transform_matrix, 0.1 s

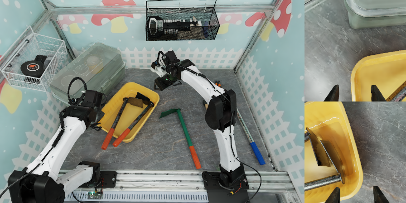R 455 6 145, 25 46 -85, 67 -72 -19, 40. L 246 329 144, 41 31 -86, 80 -58 16, 40. Camera -123 35 829, 57 0 -82, 1 -100 0
right matrix: 0.696 0.673 0.250 0.455 0.528 -0.716 0.457 0.006 0.487 -0.186 -0.854 0.145; gripper: 0.040
left matrix: 0.450 0.795 0.406 0.246 0.749 -0.584 0.313 0.329 0.486 0.163 -0.858 0.144; gripper: 0.040

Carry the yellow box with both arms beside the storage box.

done
